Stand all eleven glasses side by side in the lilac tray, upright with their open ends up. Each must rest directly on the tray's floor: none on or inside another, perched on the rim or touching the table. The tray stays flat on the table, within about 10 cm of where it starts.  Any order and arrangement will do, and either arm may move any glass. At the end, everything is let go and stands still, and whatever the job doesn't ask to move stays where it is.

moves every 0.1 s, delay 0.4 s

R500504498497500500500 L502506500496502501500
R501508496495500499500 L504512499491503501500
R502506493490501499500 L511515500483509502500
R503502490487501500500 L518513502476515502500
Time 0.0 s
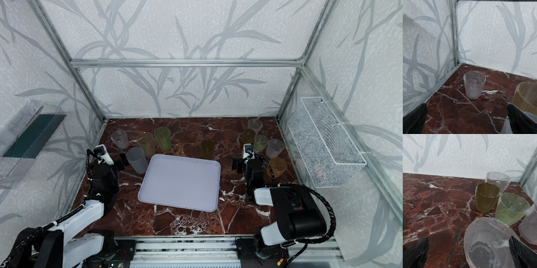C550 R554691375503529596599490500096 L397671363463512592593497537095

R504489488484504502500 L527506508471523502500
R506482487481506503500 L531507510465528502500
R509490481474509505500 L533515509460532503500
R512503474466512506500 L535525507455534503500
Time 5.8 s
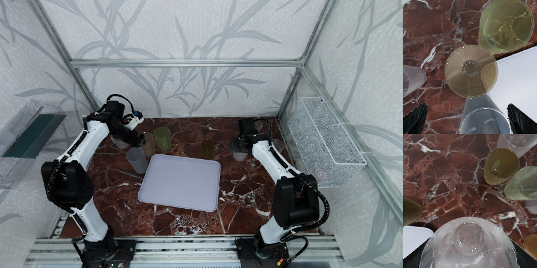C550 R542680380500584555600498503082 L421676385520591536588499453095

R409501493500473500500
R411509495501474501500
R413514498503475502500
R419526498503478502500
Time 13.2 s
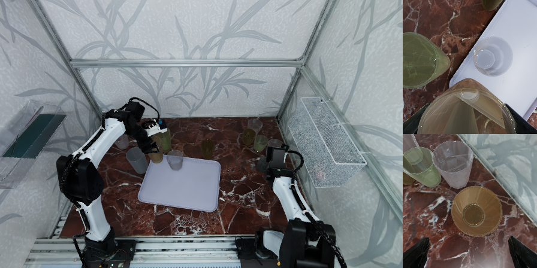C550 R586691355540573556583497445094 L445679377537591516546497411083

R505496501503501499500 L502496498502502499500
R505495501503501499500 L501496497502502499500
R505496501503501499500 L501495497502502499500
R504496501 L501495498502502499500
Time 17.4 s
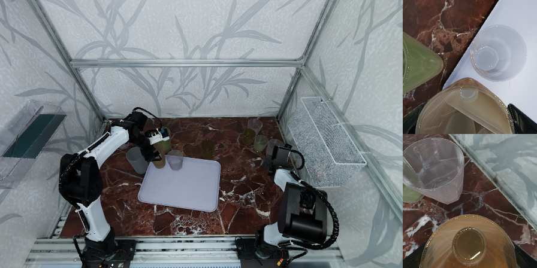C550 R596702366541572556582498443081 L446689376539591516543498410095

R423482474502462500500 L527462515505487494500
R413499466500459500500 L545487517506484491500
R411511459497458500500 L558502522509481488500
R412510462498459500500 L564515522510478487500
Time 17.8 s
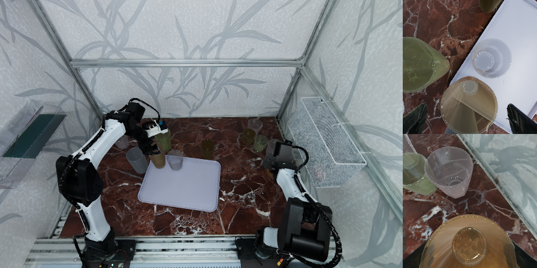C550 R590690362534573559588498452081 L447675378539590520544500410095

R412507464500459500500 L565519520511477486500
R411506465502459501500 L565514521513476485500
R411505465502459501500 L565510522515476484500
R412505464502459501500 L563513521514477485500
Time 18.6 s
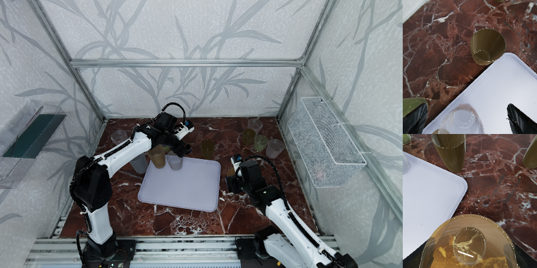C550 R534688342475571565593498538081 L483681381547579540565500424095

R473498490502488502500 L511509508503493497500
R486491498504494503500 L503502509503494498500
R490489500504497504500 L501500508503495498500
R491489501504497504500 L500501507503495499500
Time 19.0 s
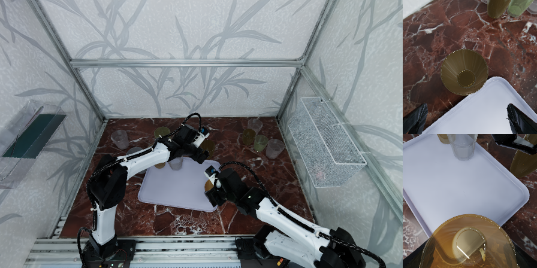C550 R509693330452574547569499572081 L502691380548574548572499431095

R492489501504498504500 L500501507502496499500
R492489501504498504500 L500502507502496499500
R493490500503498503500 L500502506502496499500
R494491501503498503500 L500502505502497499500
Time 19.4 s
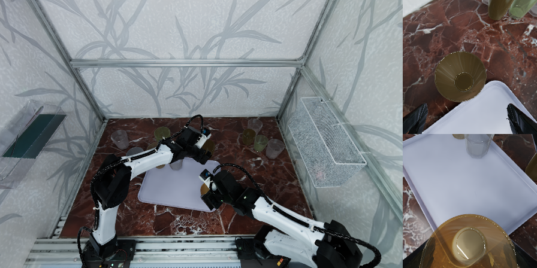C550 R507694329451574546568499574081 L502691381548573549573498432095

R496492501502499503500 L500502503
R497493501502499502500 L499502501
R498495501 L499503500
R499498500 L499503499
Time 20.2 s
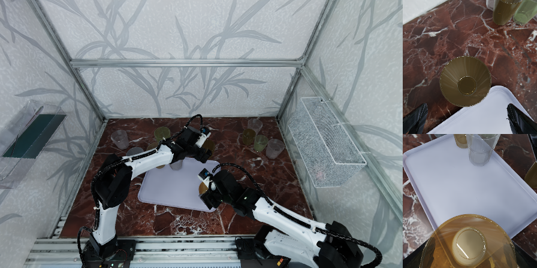C550 R505691330448571547566498575081 L502691383547571553576499435095

hold
R497508502501500502500 L506507508
R494514504503500503500 L511513516
R496523502 L518519523
R501532499499500499500 L520517526
R504528498498501498500 L518508524
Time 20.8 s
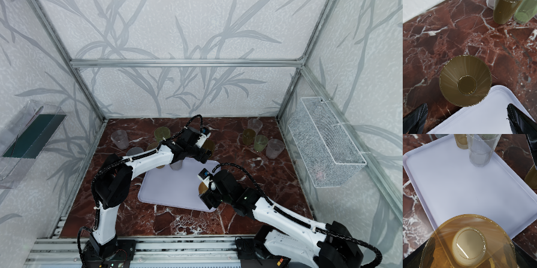C550 R505691330448571547566498575081 L502692383546571553576499435095

R504523498498501498500 L516502521503500498500
R504516498 L511494515503500498500
R505515497498501498500 L506491510502500498500
R505513497498501497500 L503490506
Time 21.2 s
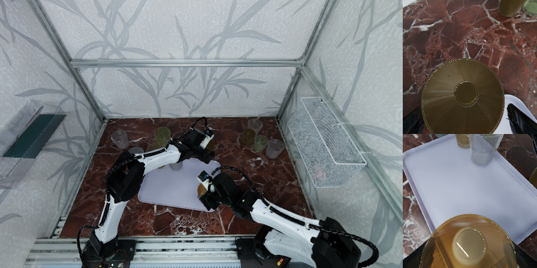C550 R504696330446569548565499576081 L507702388545574551576499435095

R505513497497501497500 L502491505
R505513497497501497500 L501491504
R505512497497501497500 L501492504
R505512497498501498515 L500494503501501499494
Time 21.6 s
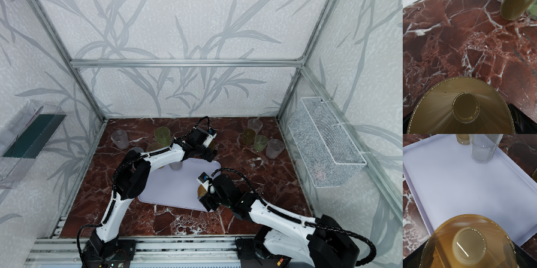C550 R504698330446569548565498576081 L510704391545573551576499435095

R505511497498501498515 L500496502501501500494
R505511497498501498511 L499499501500500500488
R505510497498501497500 L498499501500500500488
R504507499498501498500 L499499501500500500488
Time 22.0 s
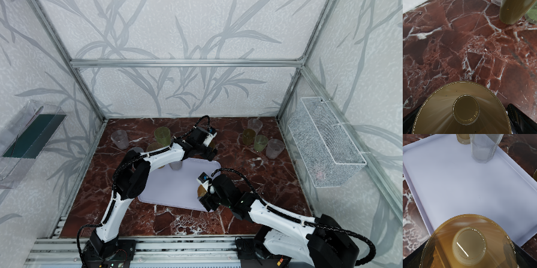C550 R504698330446569548565499576083 L510702392546572552576499435094

R503504499 L499500501500500500488
R502503499 L500499500500500500488
R502502499 L500499500500500500488
R502501500 L500499500500500500494
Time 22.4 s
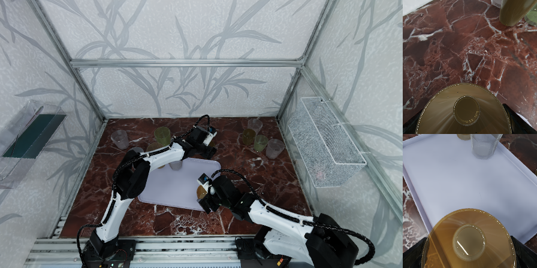C550 R504700329447570547565499576095 L510702392546572553576499435078

L500499500500500500494
R504502496497500497500 L498499497499500501494
R507503493495500495500 L497499495498500502504
R509488491495500494500 L494484494497499503500
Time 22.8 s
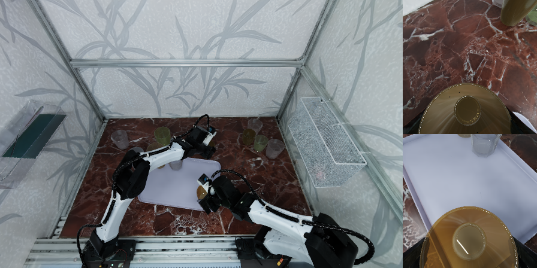C550 R505701329447571547565499576095 L510702393546572553576499435075

R508470493495500495500 L491469493497498504500
R504443503498501499500 L483448490498495502500
R503431509500502501500 L475429487501492499500
R513444527499507501494 L458419479503486498500
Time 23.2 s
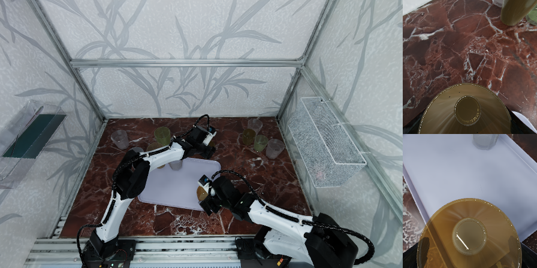C550 R506703327450575544565499576095 L510702392545573552576499435075

R522461541498511500494 L446413474506482496500
R537486558496517497488 L433428465504479497500
R542500566494519496488 L426446460502477499500
R547506570494521496488 L421465456501476500500
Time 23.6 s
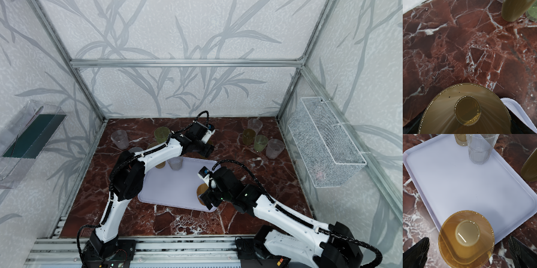C550 R506686330450574546567499574094 L506693389541577550578500437075

R548505572494522496488 L418476453500475501500
R548504572494523496488 L419480455501476499500
R549504573494524496488 L423478459503477497500
R551507570493525495488 L440491471506481495500
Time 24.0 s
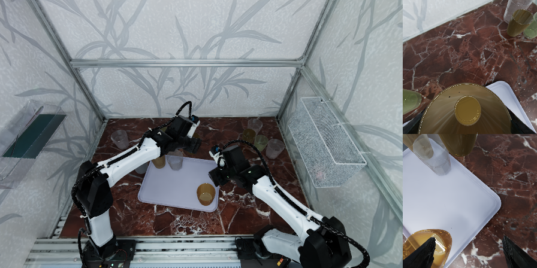C550 R519682350465578552583501556078 L487670378534573560587500451075

R553509567491526495488 L456507480508485494500
R553510565490526494488 L475535491507490495500
R553510564490526494488 L488553499506493495500
R546508557492523495488 L494555502505495496500
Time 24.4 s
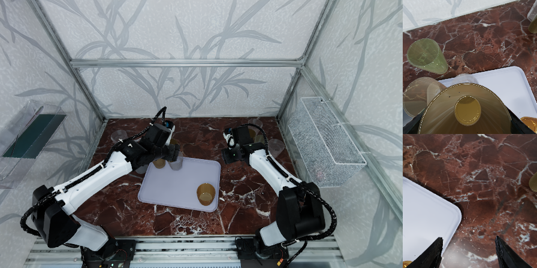C550 R537687377484585551596501529058 L462662363520571567596499472075

R540507550493519496491 L496548502505496497500
R526503532496512497500 L497530503504497497500
R516500521498507498500 L496519502503497499500
R508500505498504499500 L496506503503497498500
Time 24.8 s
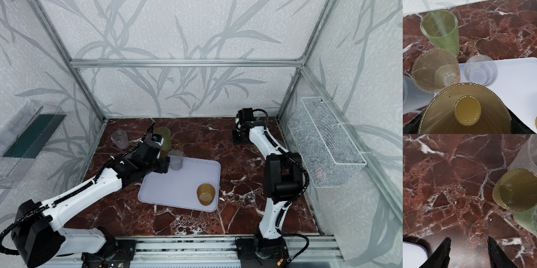C550 R550690399499588547600498506043 L455678357515572567597500478075

R506500502 L497501503503497498500
R505501500 L497501502503497499500
R505501501 L497502501502497499500
R505501501 L497502500502497499500
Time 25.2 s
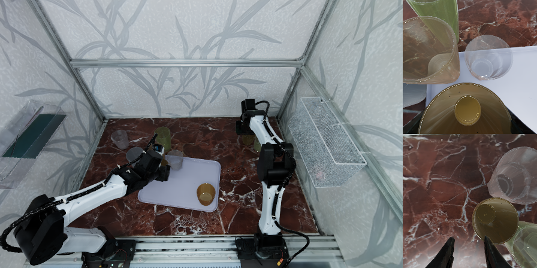C550 R558691411506589545600496494037 L453690356515573567598501478075

R505500502 L496503500502497499500
R505500502 L497502500
R504500501
R502501500 L500497501
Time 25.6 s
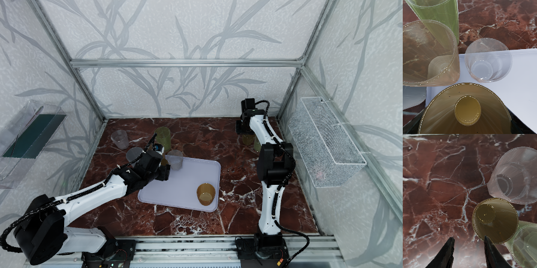C550 R558691411506589544600496493037 L453689357515572568598500479075

L500497501
hold
hold
hold
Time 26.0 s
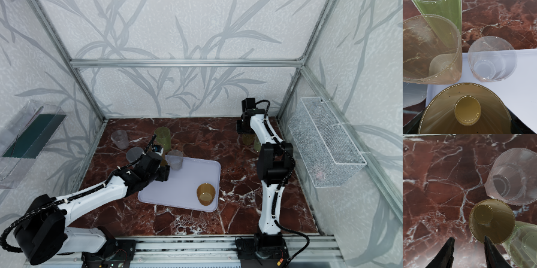C550 R559691412508590544600495492037 L452691357513572568598500481075

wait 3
R501508509502499500500 L503506502501501499506
R502517517503499500500 L505515504503501498500
R503527521 L504522503
R504531522 L503526502500501500500
R504525518502499500500 L503522502
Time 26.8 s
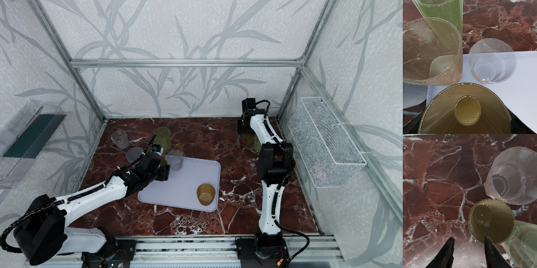C550 R559691412508590544600495492037 L452690357513571569598500481075

R504518515 L502517502499501501500
R502506511 L502512501
R501498508503498500500 L502509500498501501500
R500495506 L501507500
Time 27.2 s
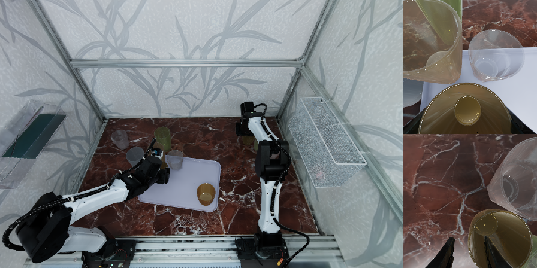C550 R560702415508590543599495491037 L452696357514570570598499481075

R500496504 L501507500
R500497503 L501507500
R500498503 L501507500
R500498502501499500495 L501507500498501502516
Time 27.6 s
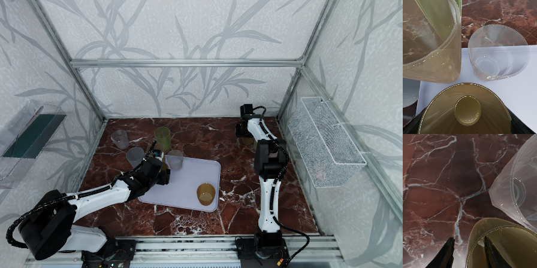C550 R560706417508590543599495491037 L452698357514570570598499481075

R500499502501499500495 L501506500498501501516
R500499502500499500492 L501503501499501501511
R500499501500500500492
R500499500500500500492
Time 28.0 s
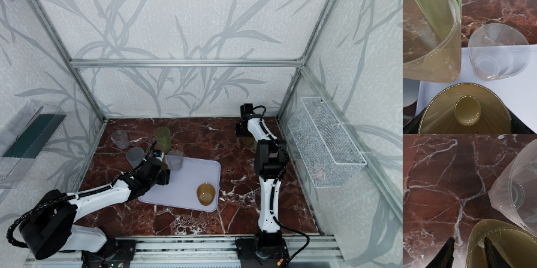C550 R560705418508590544600495492036 L452699357514570570598499481077

R500502498499500500492 L502499501
R500502498499500500492 L502498501
R500502498499500500492 L501498501
R500502498499500500492 L501498501
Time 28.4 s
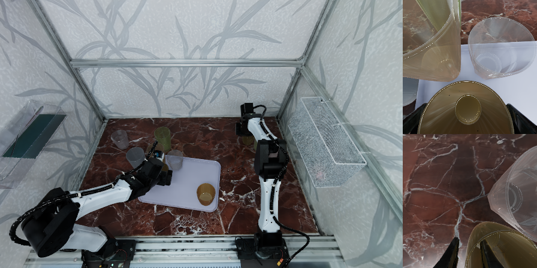C550 R561704419508589545600494492025 L452701356513572569598500481090

R500502498499500500493 L501498501
R500502498499500500495
R500502498499500500495
R500502498499500500495
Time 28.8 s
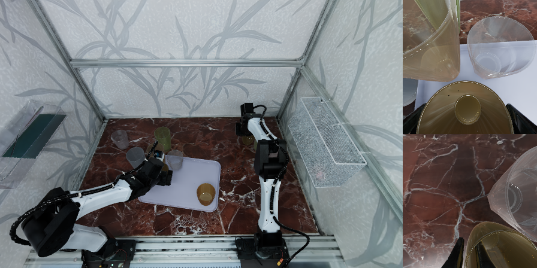C550 R561704419508589545600494492012 L452701357514572568598500480090

R500502498499500500495
R499501495498500500506 L497501496498500501500
R498500491496501500500 L495502493496500503500
R496487489495500500500 L492489490494500505500
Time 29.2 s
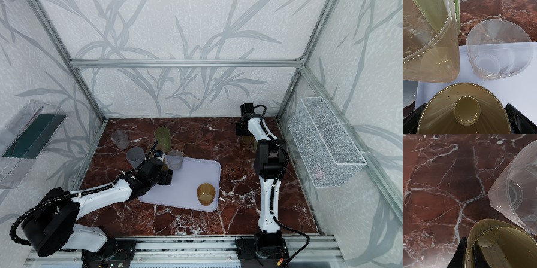C550 R561704419508589545600494492008 L453700357514571569598500480090

R494475488495499500500 L490476488493500506500
R485459490499495501500 L490452490494500504500
R478448494504492501500 L490437491496501503500
R462452486506485501500 L487435497497501501505
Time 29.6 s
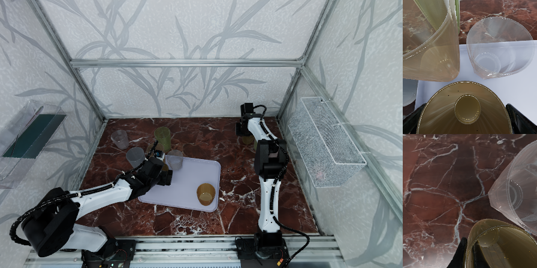C550 R561704418508590543600494492008 L452700356512573567598501480090

R446452480509480501500 L483442502497501501505
R431460469510476501500 L467466514495500501500
R424471463509474501500 L456483523494499501500
R422482461507474502500 L441504532493496501500
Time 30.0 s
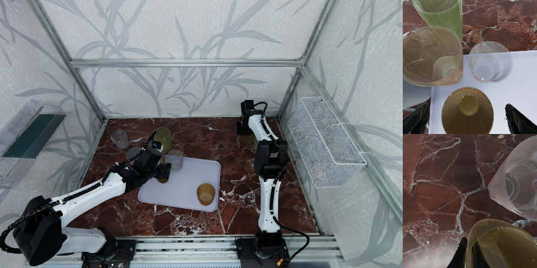C550 R559699415507592539600494496008 L452683358513573567598501480091

R423486461507474502500 L438515536492496501500
R425486461507474502500 L436521539492495501500
R426485460507474503500 L436519541493495501500
R425483461507475503500 L438518543495495500500
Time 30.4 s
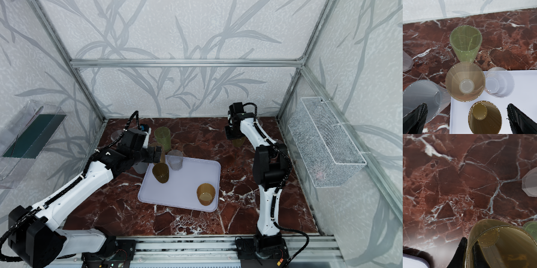C550 R539694403497591541598495519008 L441667366511571569599498486095

R426483460507475504500 L439520544497494500500
R427485459506475504500 L443528542497494500500
R430486458505476504500 L447535540498494500500
R441487465505480504500 L458537532498496500500
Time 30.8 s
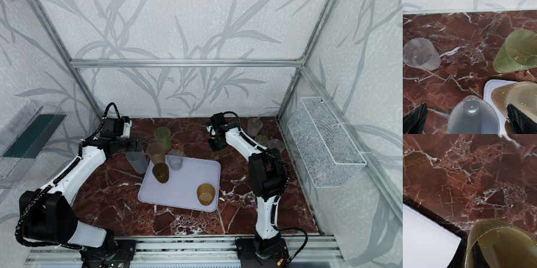C550 R513696386485592537587495548008 L413675382500578562600500501095

R450487471505483504500 L467536525499496500500
R469489482504490504500 L482523515499498499500
R481489491504494503500 L493513509
R490490497504497503500 L499503505
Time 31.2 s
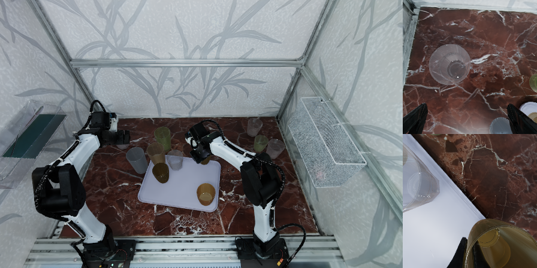C550 R493697373476592532574495567008 L394685393494581558600500510095

R493490499503498503500 L501499504
R494490499503498503500 L501500502
R494490499503499503500
R494490499503499503500
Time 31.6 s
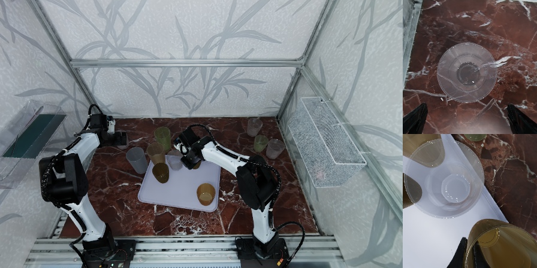C550 R484697367472591530566496575008 L388694397492583555599500513095

R494490499503499503500
R495490499503499503500
R496490499503499502500
R497490499502499502500 L500502500
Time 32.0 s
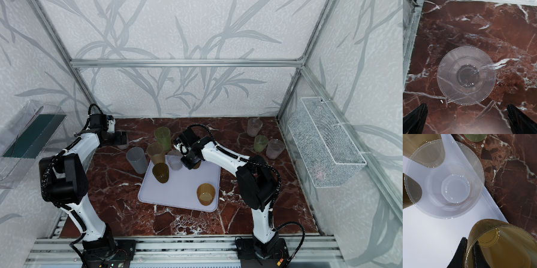C550 R484697367472591530566495575008 L388693397493582556599500513095

R498493500 L500502499
R499497501 L500502499
L500502499
L500502499
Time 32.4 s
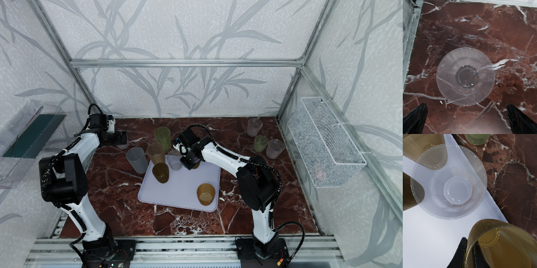C550 R483696367470590532566495575008 L388693398493582557599499513095

L500503499
R498507503504501499500 L498509510
R497514507508501498500 L496517521
R498521504506501497500 L495523529
R500523501504501497500 L495522532
R502520502502501497500 L496514528
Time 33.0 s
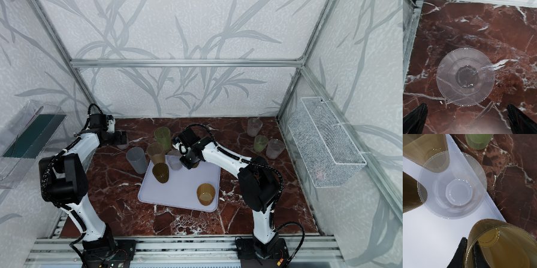C550 R483694367469589533565495576008 L388693398493582557599499513095

R503520501 L496508525
R504517501499501497500 L498500517
R504516500499501497500 L499496510
R504514500499501497500 L500494506
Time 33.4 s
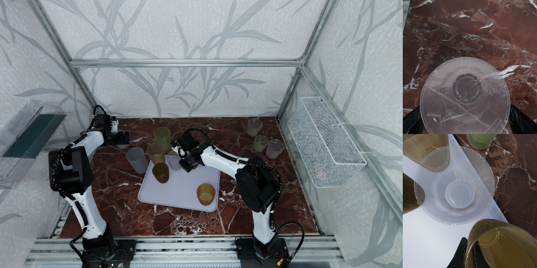C550 R482699366469588536565492576008 L386703405494584554599499513095

R504514500498501497500 L500494505
R504514500498501497500 L500494504
R504514500498501497500 L500494504
R504514500498501497522 L500495504501500501495
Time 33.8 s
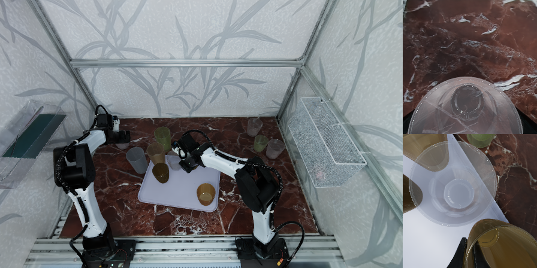C550 R482700366469588537565491576008 L386705409494583555599499513095

R504513500498501497522 L500497503500500501495
R504511500499501497514 L501499501500500500492
R503507499 L501503498499500500492
R502503500 L501505497498500500492
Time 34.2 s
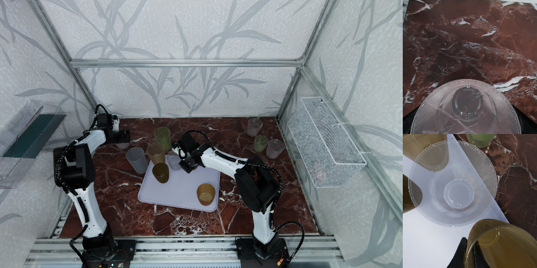C550 R482700366469588537565491576012 L386705410494583556599499513094

L501505497498500500492
L501504497498500500492
L501504497498500500495
L501504497498500500495
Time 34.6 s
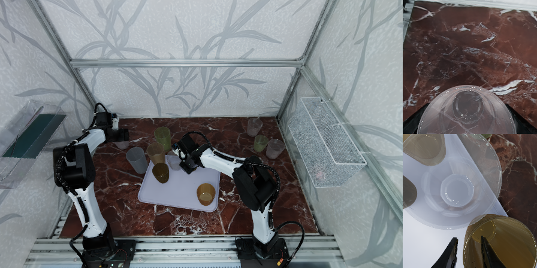C550 R482703366472589536565490575029 L385703411493582557599499513083

R502499496498500499500 L502504494496500500506
R505498493497500498500 L502503491495500499500
R507484491495500496500 L503487489495501499500
R509469490495500496500 L503472487495502499500
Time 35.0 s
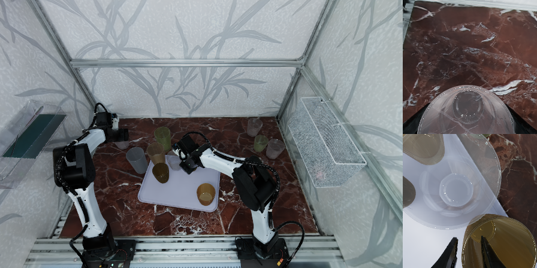C550 R483703366472589536565490575029 L385703411493582557599499513082

R510447499498504499500 L502458477498506500500
R513433505501508501500 L500443470504510501500
R531438516503517503507 L498444447508514501500
R549446526505526505507 L494450429510515500500
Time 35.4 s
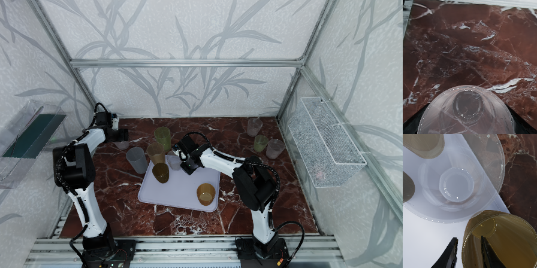C550 R484702365475591532565491576029 L386703409494584554599499512082

R572468533504534505500 L497468416508515500500
R583483536503538504500 L503480417507515500500
R589494532502539503500 L516487424506515500500
R588497531502539503500 L525489429506515499500
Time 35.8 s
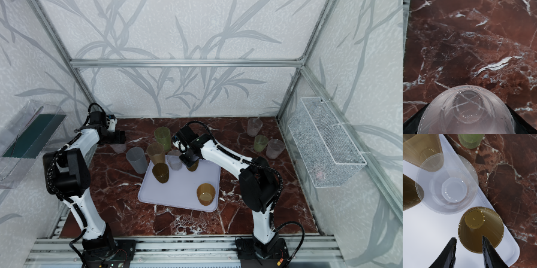C550 R487689368476590536570490571034 L386695397498586552600499504082

R587495531503539503500 L537489439506512499500
R585493531503540503500 L544491444505510499500
R584495530503540503500 L555493454504507499500
R584499531502540502500 L564495462504505499500
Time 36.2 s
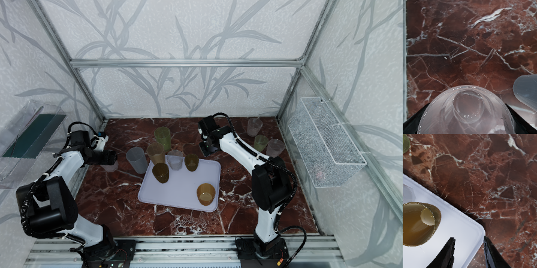C550 R513687380491590543592491539035 L386693367505586551600499493082

R582502531501539502500 L573496471505504499500
R581504529500538502500 L577497476505502499500
R570502525501532501500 L572497482505503498500
R559501521501527501500 L564497487504503497500
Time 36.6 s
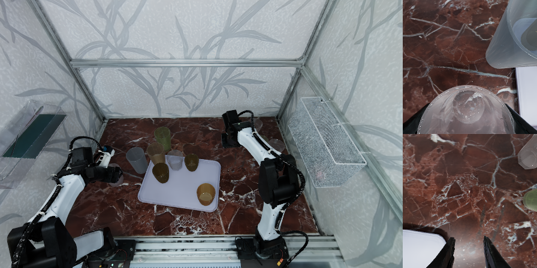C550 R541688390507590544600493499036 L401692349510585552598499481082

R537498513501517500500 L539497494504501497500
R521496508501510500500 L522496500504500498500
R509495502500505500500 L507494505505497498500
R505494501 L503492506505497498500
